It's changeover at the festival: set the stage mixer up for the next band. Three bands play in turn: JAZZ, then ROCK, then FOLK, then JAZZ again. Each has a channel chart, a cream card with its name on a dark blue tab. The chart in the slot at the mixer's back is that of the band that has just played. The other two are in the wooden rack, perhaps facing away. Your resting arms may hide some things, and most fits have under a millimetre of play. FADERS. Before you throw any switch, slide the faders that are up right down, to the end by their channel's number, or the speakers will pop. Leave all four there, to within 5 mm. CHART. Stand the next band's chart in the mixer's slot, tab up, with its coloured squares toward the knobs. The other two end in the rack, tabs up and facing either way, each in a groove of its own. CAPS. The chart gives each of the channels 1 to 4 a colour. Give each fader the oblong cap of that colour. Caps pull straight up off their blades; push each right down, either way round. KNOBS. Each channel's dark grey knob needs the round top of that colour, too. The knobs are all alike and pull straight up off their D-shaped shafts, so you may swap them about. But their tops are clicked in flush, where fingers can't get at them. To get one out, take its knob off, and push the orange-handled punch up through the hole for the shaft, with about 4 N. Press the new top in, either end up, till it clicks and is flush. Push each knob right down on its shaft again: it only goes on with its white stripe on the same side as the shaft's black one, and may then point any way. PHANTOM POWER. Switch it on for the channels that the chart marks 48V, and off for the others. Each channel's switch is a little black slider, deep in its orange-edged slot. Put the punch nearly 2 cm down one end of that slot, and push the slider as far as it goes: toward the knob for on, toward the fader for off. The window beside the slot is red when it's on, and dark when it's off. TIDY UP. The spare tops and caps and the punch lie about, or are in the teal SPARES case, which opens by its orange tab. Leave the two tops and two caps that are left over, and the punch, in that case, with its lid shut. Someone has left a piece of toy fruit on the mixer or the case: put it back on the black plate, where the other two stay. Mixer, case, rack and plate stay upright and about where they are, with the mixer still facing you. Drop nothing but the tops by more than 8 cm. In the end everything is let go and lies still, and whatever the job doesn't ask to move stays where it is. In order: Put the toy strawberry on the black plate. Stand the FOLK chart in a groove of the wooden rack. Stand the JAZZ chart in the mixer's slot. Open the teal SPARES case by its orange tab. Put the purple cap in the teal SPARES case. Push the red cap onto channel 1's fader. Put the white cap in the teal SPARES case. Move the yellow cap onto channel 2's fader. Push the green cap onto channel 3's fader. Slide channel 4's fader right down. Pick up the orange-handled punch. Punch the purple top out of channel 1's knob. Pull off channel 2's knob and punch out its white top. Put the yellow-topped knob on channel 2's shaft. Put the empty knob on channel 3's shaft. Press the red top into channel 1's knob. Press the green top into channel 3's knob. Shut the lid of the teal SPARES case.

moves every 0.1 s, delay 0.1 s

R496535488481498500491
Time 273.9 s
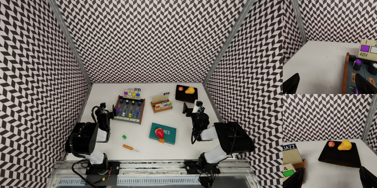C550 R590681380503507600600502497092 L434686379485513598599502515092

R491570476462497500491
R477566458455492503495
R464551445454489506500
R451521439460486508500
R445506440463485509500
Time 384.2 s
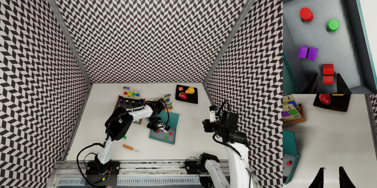C550 R599673339501576565600499500024 L527714342529594481446500416030

hold
hold
hold
hold
hold
L499500501500500500470
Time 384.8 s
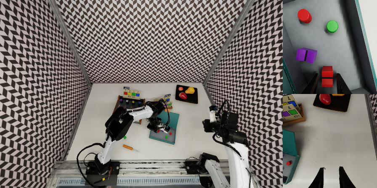C550 R599673339501576565600499500024 L528714342529594482446501416030

L499500501500500500470
L499500501500500500486
L499500501500500500486
L499500500500500500486
L499495500
L499490500
L499477501500499500490
L498465502500497500490
L488456508499486501490
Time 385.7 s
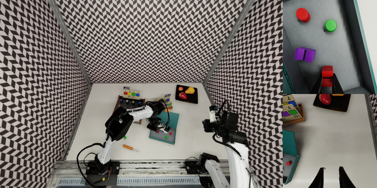C550 R599673339501576565600499500024 L527713342528594481446499416015

L478451513498475501490
L459453520498461502490
L443460527498452503490
L430471529496445505490
L428477532496442505490
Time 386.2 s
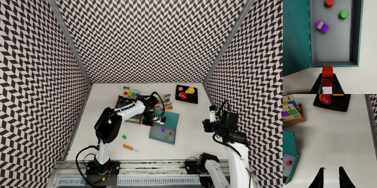C550 R599673339501576565600499500024 L511699349531595492487496401015

L428481533497440505490
L428482532498440505490
L427484532498439505490
L426486532499439505490
L425491532499441506490
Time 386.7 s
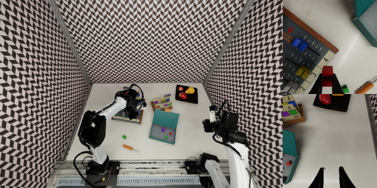C550 R599673339501576565600499500024 L484695361524597507554493416015

L425495530499444506490
L433502527500451506490
L440508525500457506490
L458515520501468505490
L471521517501476504490
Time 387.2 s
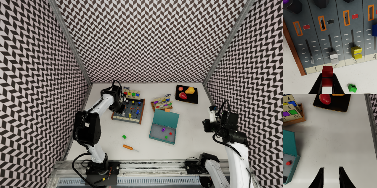C550 R599673339501576565600499500024 L455698371508599515595497469015

L484517512502485503490
L491512509503491502490
L494505508503495501490
L495501507503496501490
L495500507503497501490
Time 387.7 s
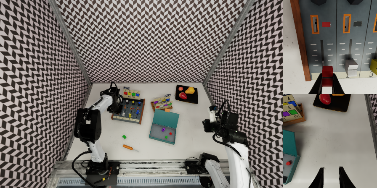C550 R599673339501576565600499500024 L453703373505599515598499479016

L496500506502497501490
L495500505502497501490
L495500504502498501490
L496500503
L498500502
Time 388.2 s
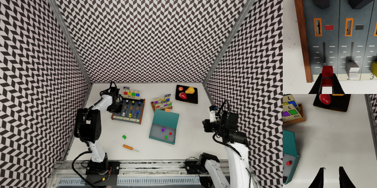C550 R599673339501576565600499500024 L452703374504598517598499481016

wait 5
L500499500
hold
L499499500
L498500500500499500490
L498500500
L497500500
L498500500
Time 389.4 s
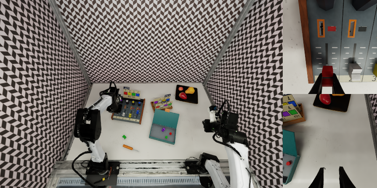C550 R599673339501576565600499500024 L451703374503598518598500482016

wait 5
L500502500
L500503500
L500504499
L500503499
L499504495503500500490
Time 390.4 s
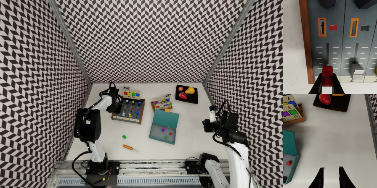C550 R599673339501576565600499500024 L451704374503598517598500482016

L498504492507500499490
L499504491511500498490
L499502491512500498490
L499501492507500498490
L499503492
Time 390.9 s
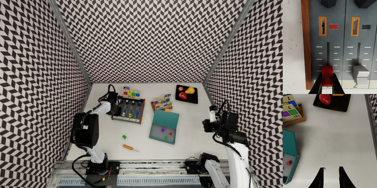C550 R599673339501576565600499500024 L450707373505595532599501483016

L500506491
L500503495499501500490
L500499499501501499490
hold
hold
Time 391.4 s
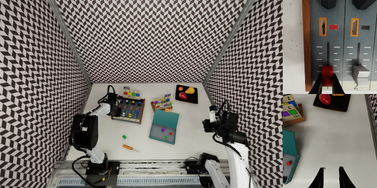C550 R599673339501576565600499500024 L450707373505594533599500483016

hold
hold
hold
hold
hold
